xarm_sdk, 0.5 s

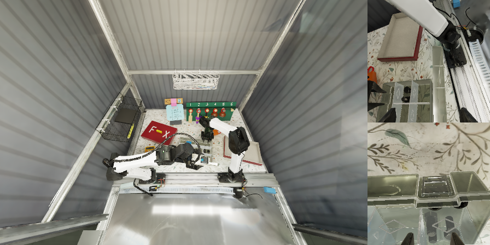R 271 -136 77, -21 3 -98, -18 -98 1, 33. L 51 -50 271, 7 -81 -58, -94 15 -32, 62. Camera -147 49 897, 61 1 -79, -1 -100 -2
right.set_servo_cartesian([271.4, -135.7, 77.5, 179.4, 12.1, -10.5])
right.set_gripper_position(302)
left.set_servo_cartesian([51.3, -50.1, 271.4, -151.4, -48.7, -121.3])
left.set_gripper_position(559)

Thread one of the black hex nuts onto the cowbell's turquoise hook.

right.set_servo_cartesian([261.4, -138.7, 46.4, 179.6, 13.0, -9.8])
right.set_gripper_position(292)
left.set_servo_cartesian([51.4, -50.2, 271.4, -151.4, -48.7, -121.2])
left.set_gripper_position(561)
